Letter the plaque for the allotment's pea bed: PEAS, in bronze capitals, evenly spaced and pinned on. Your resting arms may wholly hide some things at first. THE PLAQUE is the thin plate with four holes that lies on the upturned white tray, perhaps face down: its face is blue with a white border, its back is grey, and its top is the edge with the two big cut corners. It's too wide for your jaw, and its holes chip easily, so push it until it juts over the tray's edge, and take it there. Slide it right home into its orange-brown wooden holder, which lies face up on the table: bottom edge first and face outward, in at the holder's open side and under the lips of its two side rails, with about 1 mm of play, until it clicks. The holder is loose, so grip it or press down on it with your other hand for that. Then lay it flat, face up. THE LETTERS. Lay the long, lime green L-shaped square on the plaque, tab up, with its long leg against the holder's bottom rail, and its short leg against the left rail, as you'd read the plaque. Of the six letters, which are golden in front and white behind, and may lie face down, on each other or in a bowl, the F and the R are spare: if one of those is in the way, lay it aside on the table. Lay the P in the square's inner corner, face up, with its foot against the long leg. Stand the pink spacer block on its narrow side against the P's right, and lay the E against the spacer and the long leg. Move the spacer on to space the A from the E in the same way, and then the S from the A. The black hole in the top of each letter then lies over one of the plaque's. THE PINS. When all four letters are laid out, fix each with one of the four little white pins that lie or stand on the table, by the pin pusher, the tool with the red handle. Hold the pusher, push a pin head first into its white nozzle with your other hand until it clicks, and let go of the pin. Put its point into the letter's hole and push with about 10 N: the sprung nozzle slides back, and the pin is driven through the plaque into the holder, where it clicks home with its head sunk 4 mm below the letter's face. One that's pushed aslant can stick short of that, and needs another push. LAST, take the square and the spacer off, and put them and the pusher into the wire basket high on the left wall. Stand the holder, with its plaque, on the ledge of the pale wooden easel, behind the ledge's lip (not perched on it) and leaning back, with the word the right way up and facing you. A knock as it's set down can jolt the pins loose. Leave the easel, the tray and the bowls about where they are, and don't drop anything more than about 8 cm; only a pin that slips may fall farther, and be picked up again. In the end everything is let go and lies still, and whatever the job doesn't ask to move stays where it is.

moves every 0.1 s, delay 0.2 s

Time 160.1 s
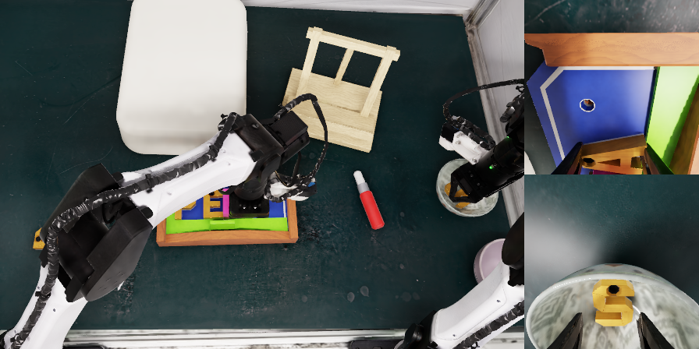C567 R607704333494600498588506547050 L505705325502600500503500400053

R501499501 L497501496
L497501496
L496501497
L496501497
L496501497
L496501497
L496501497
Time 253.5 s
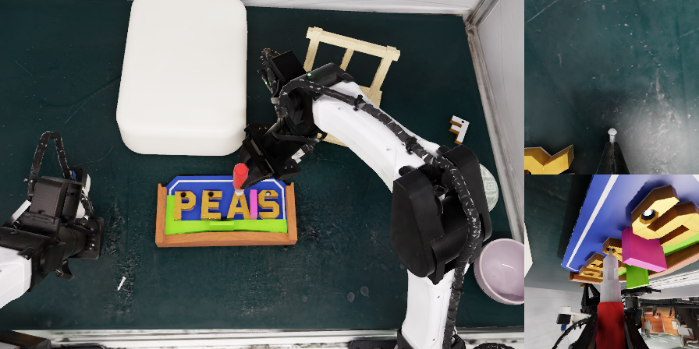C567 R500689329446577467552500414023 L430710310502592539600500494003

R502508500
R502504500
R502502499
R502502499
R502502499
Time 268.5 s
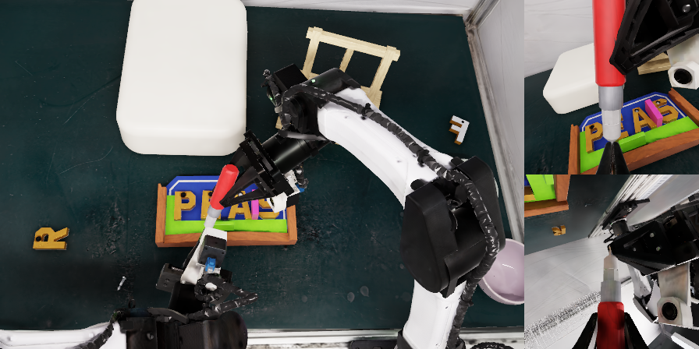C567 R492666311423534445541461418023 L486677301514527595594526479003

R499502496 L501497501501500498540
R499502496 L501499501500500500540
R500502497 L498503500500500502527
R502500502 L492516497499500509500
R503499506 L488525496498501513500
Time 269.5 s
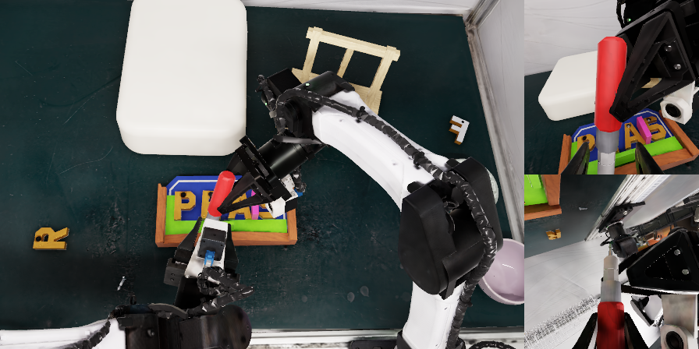C567 R492667309425534443542459419023 L489671302516523596597515481042

L479534477498500513500
L479533478499500513500
R498500504507497498490 L476522485493500514483
R497502507514495496490 L474511492488500514483
R495507512521493494490 L468508495482501514490
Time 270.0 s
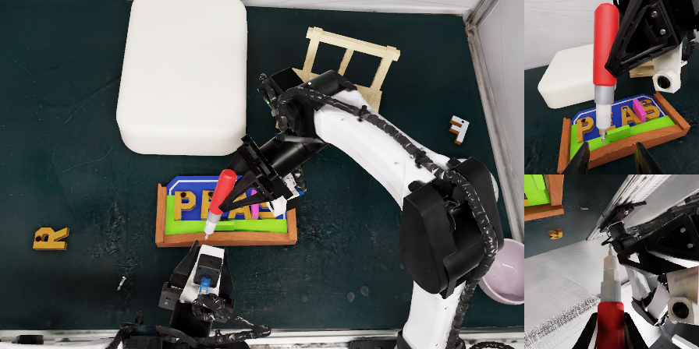C567 R492667310425535444542459419023 L488676294517525595596516478039

R495514513523493492490 L463514494477503515500
R494522516524492491490 L457528491474504518500
R492526520526492491490 L456537489473505520500
R490528525528492492490 L456542487472506520500
R490529528529492492490 L455544486471506519500
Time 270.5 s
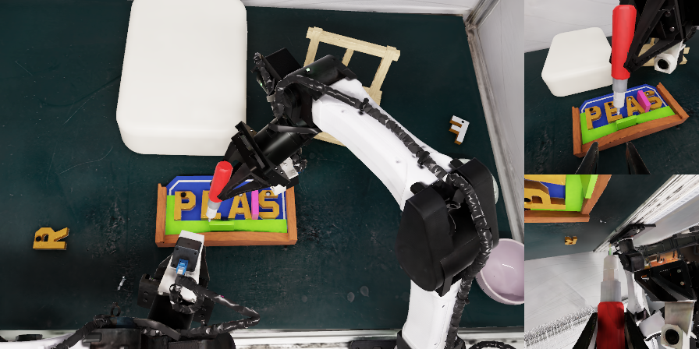C567 R491668315431552449544475414023 L481671294519542589596510475026

R490534529529493492490 L454547484470507519500
R490539529530493492490 L453552481470508521500
R492531522523495495490 L452556479469509521500
R494521515516496497490 L453558477468510520500
R496514509510497498490 L454559476468510519500
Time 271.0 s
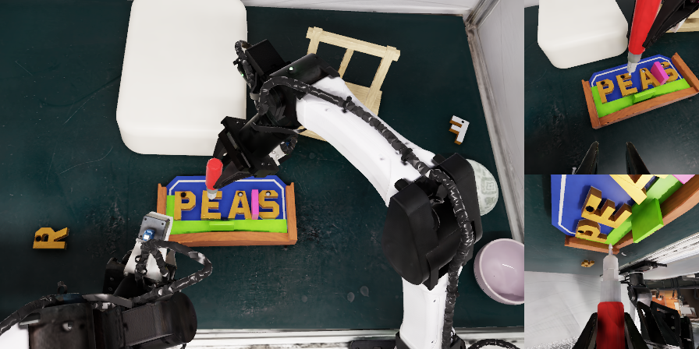C567 R489678324440571463549496413023 L470676294519565573596504471026

R496510505507497499490 L457559473467511518500
R495509503505498500490 L461559471467512517500
R495508502504498500490 L466555470469512515500
R496507501503498500490 L471549469472511512500
R497504501 L478545470475511510500
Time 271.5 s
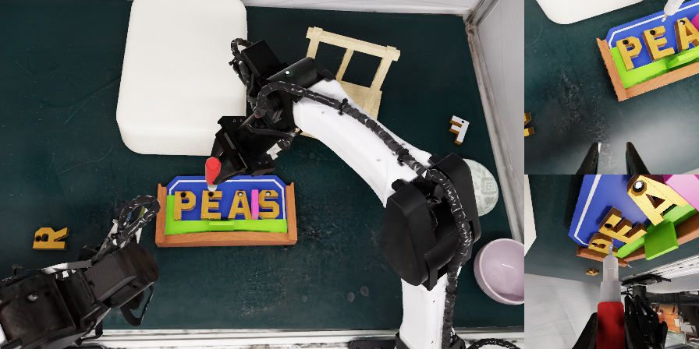C567 R489680327442575469550502414023 L456687294514584552595503468026

R499502500 L481542471477509510500
L484539472479508509500
L486535473481507507500
L487533474482506507500
L487530476484505506500
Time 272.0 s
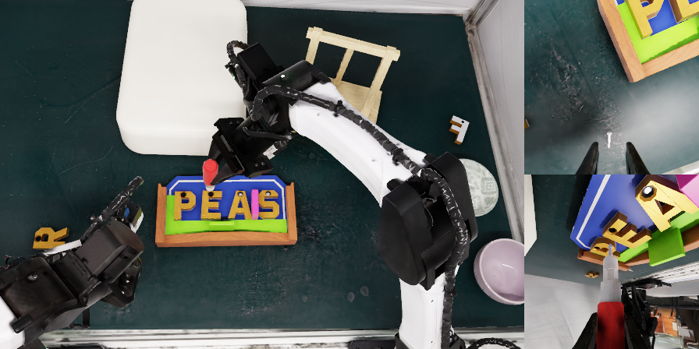C567 R488682327443576469552504414023 L452695292513592537593502463026

L488530476484504506500
L487529476484504506500
L488526475485503505500
L488523475487503505500
L489521475488503505500
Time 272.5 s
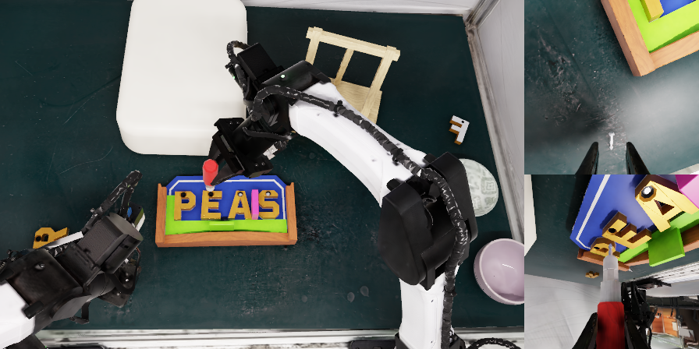C567 R488682327443576469552504414023 L451700291512595529592500460026

L489520476488503505500
L489520476488502505500
L488520476488502505500
L489517478490502505500
L492510484492501504500
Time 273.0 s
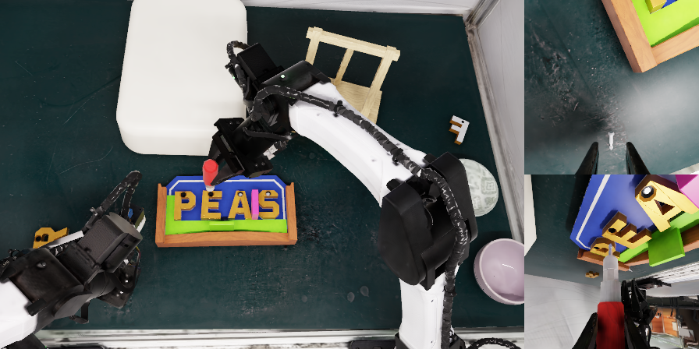C567 R488682327443576469552504415023 L451701291512595527591500459026

L495505490495501502500
L497502495
L499501498
hold
hold
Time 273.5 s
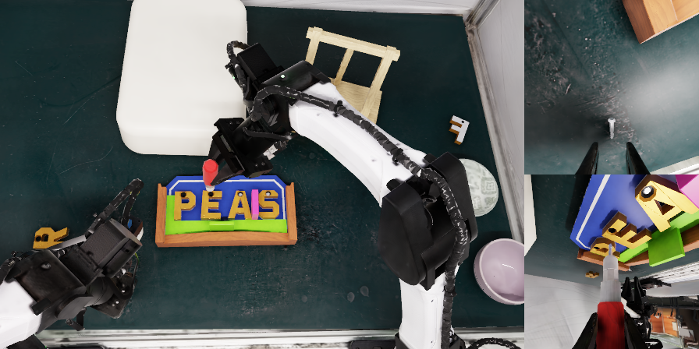C567 R488682327443576469552504415023 L448705285509598518591499458026

hold
R500503501 L501504502504500498500
R500506502499500499490 L502507503506500496500
R500507502 L504506504507500495500
R500509502 L506503506506500495500
R501512503498500499490 L507502507505499495500
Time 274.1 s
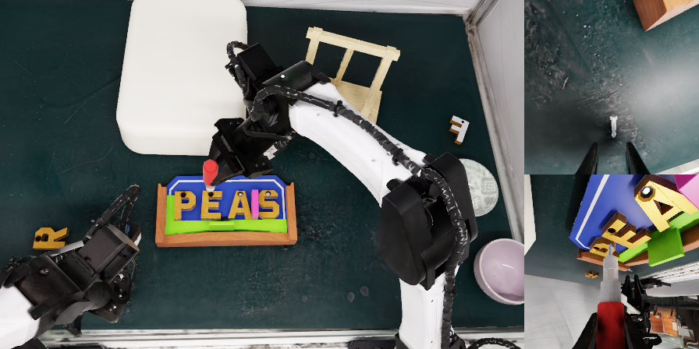C567 R488682327443576469552504414023 L447708284510598518590499457026

R501514503497501499490 L505503506504498496500
R501514503 L505504505501498499500
R501512503 L506505506498499502500
R500509504 L507503507
R500508504 L508498508
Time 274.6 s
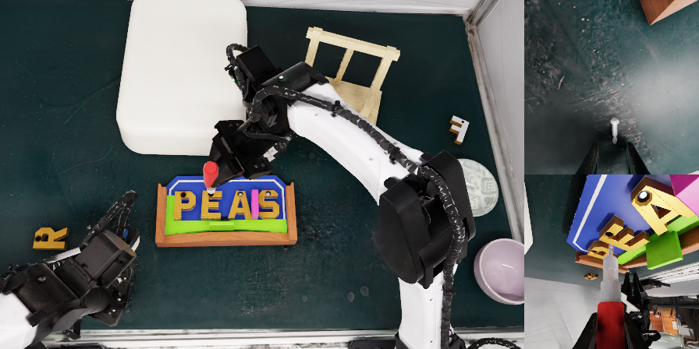C567 R488684327444576468552502414023 L447710283510598519590499457026

R500500500500500500490 L500500500500500500500
R500500500 L500500500
hold
hold
hold
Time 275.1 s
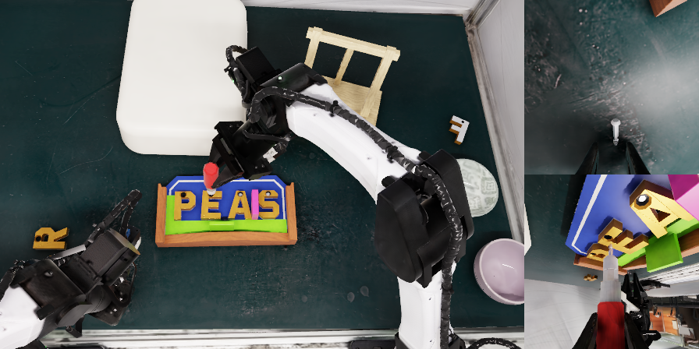C567 R488685327444576468552502414023 L446711283508598517591499457026

hold
R500500501
R499503503500500500490
R499504503
R499504503
R498504503
R498503503
R498502502
R498501503
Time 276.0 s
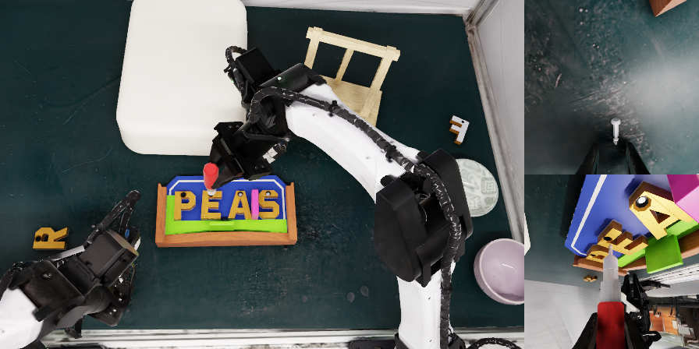C567 R488685327444576467552501414023 L446711283509598517590499457026

R498501503
R499501503
R499500502
R499498502
R499498502
R499498501
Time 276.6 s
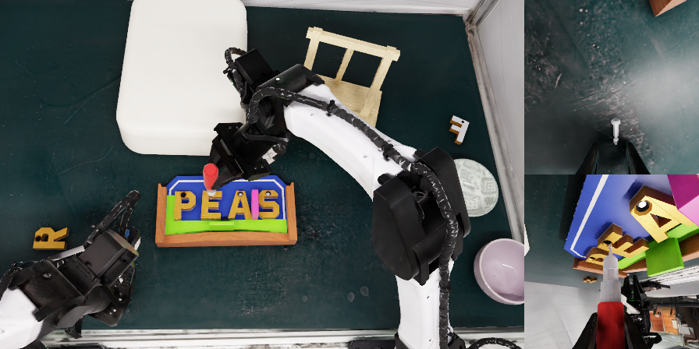C567 R488686327445576467552501414023 L446711283509598517590499457026

R499498501
R499498501
hold
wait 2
L502500502
L505498507501499500500
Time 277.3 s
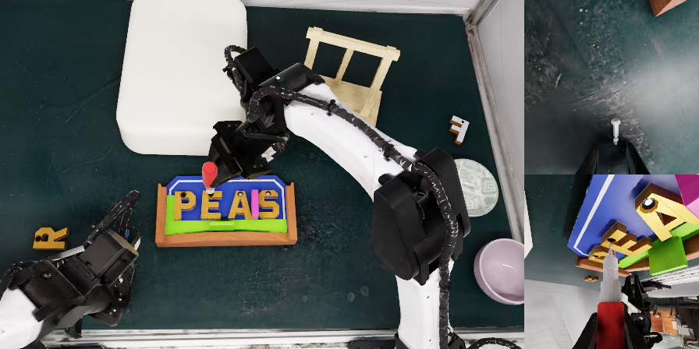C567 R487686328444576468552502415023 L446711283509598517590499457026

L507496509
L508496510
L507496509502498498500
L506496508503498498500
L506496508503498498500
L506496508503499498500
L506496508503499498500
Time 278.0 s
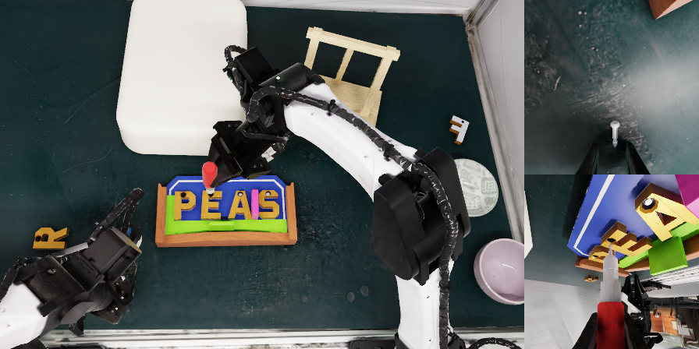C567 R487686328444576468552502415023 L447711283508598516591500458026

L506496508503499498500
L506496508503499498500
L505496506
L503497505
L502497503
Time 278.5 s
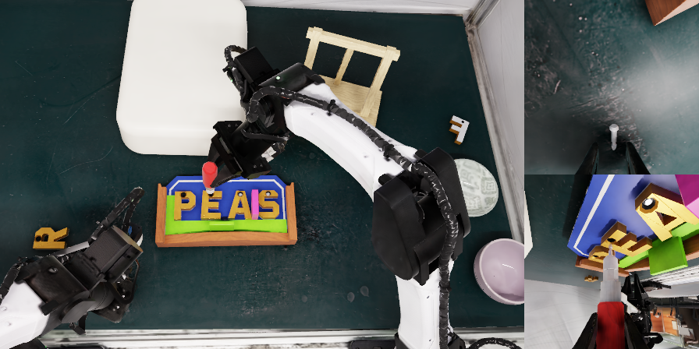C567 R487686328444576468552502415023 L447711284508598517591499459026

L500497501
L499498500
L499498500
L499498500
L499498500
hold
L498500499
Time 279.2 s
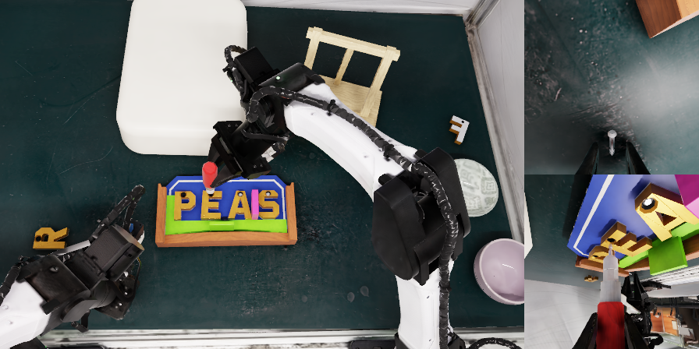C567 R488686328444576468552502415023 L448710286509598518591499459026

L499500499
hold
hold
hold
hold
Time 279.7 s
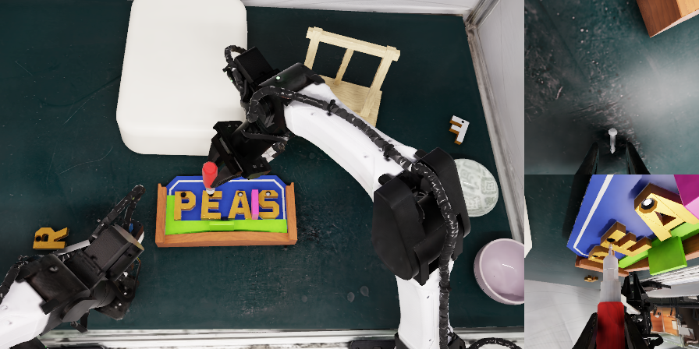C567 R488686328444576468552502415023 L448710285509598518591499459026

R500503501499501500490 L500500500500500500492
R500505502 L500500500500500500492
R500507502498501499490 L500501500499500501500
R500509503 L501502500498500502500
R500506503 L501502500
R500502503 L500502499
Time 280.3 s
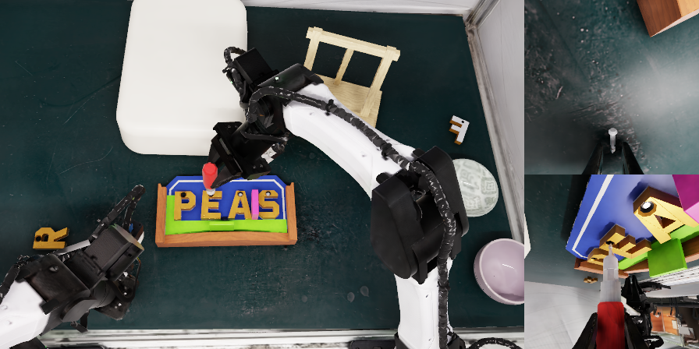C567 R488687327445576467552500415023 L448710285509598518591499459018

R499502504500501500490 L499501499
R499504504
R499505504499501500490
R499506503
R498507504498501499490
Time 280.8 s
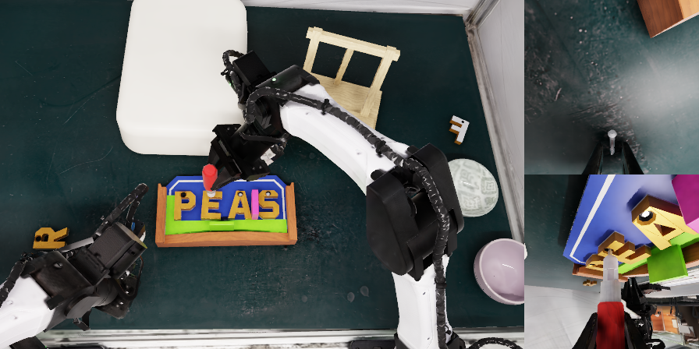C567 R488689327446577466552499415023 L448710285508598517591500459018

R499506503
R499504503
R501503501
R501503501
R501503501
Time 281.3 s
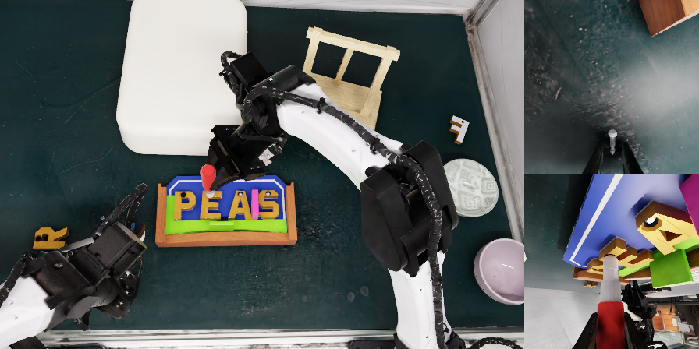C567 R487691328446576465552497415023 L448710285507598516591500459018

R501503501
R501503501
R501503501
R501502501
R501502501
R501502501
R500502501
R500502501
R501502501
R502504501 L500501500500500500481
R503507500 L500501500500500500481
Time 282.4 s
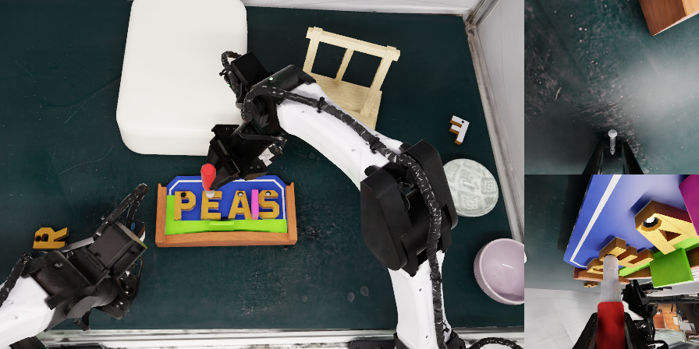C567 R487691328446576464551497414023 L448711285507598516591500459018

R503510500 L500500500500500500495
R503513500
R504515501
R503516500
R503515500
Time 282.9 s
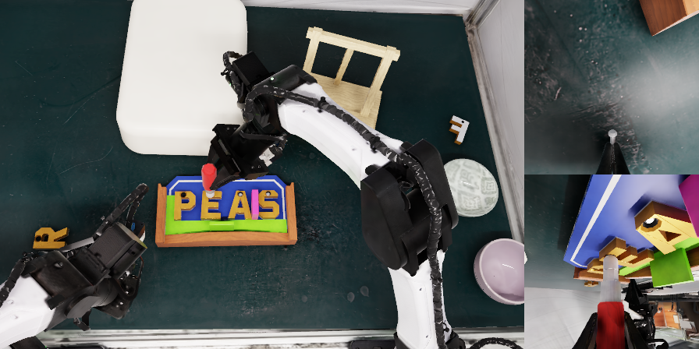C567 R487691328444575464551496414023 L448711285507598516591500459003

R502514500502499498490
R503512500502499498490
R503510499502499498490
R503510499502499498490
R503509500502499498490
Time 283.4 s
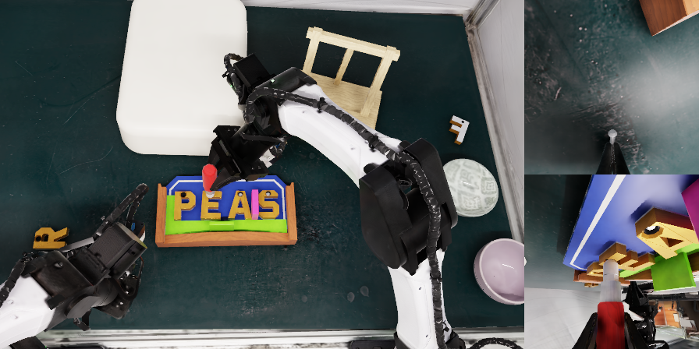C567 R487692328444574464551496414023 L448711285507598516591500459003

R503506500502499498490
R503505500
R503504500
R503503500
R503503500
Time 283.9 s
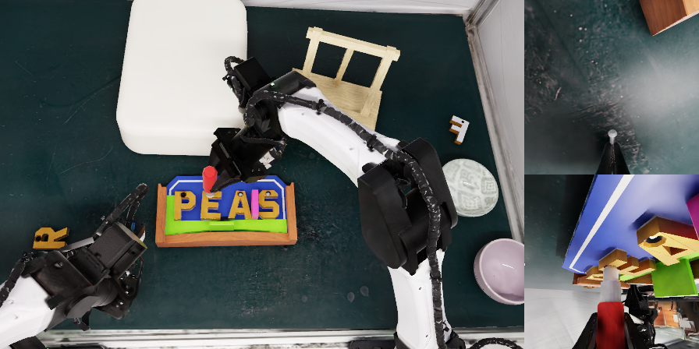C567 R487694328444574464551497414023 L448711285507598516591500459003

R503503501
R503503501
R503503501
R503503501
R503503501
R503503501
R501500499501500497490
R498497498501500497490
R499497499501500497490
R499497499501500497490
R499490499502500498490 L500496500504501496498
R500482498 L500493500508501493498
R501473497504500500490 L500487499503500497498
R502464496505500501490 L499484498496500504498
R502453496505501502490 L505478499501499505498
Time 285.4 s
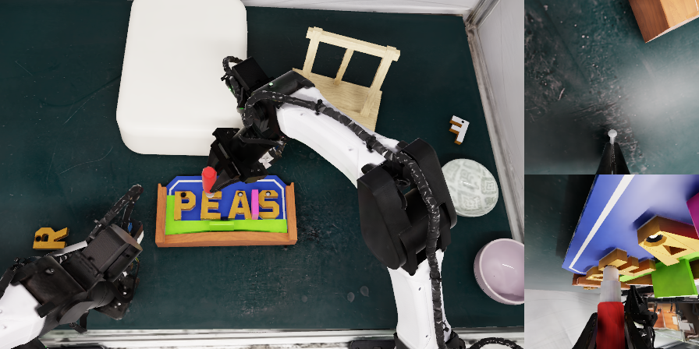C567 R487694328445576464552497414023 L448708286512597522591498459003

R502445496504501502490 L511471500510498502498
R504451494495503505490 L517472500519496498498
R503452490487505510490 L521475505522492497498
R503454482480506514490 L525481511524490497498
R504452479476508516490 L528482516525488495498
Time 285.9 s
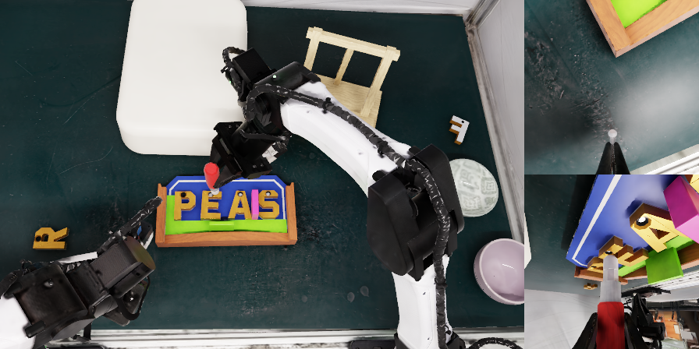C567 R489688328448579467551498414023 L454699285512595530589504454003

R503450475473508518490 L533482520528488493498
R502448470472508518490 L537479522529488490498
R501443469472509519490 L541476523530489488498
R500439469472509519490 L542475524531490488498
R496434469473509519490 L540473524530491488498
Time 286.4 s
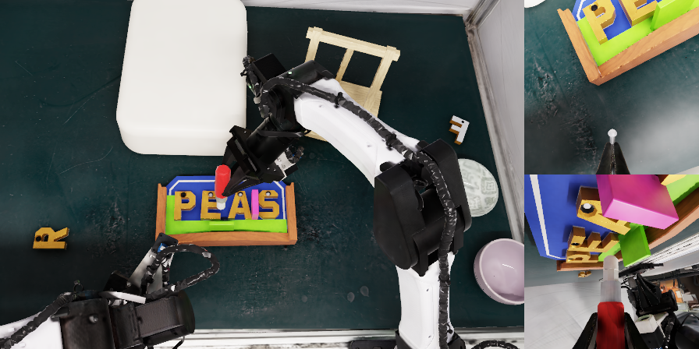C567 R493685322440565453545479413023 L465696286509583556590517460003

R493434471475509519490 L536473523528491489498
R492438474478508517490 L529474521523492489498
R492445482484507515490 L522475519519494491498
R492452489489505513490 L516476516516495492498
R494457493492504511490 L513478514514496494498
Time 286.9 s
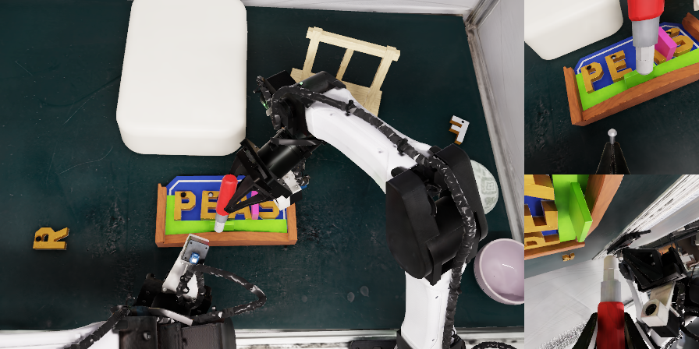C567 R494678313431546444541461418023 L478691292509562578593522471003

R494459494494504510490 L511481512512497496498
R495460494494504510490 L509485510510498497498
R495461494495503510490 L508486509509498498498
R495464495495503510490 L508487509508498498498
R496474496495502508490 L508487509508498498498
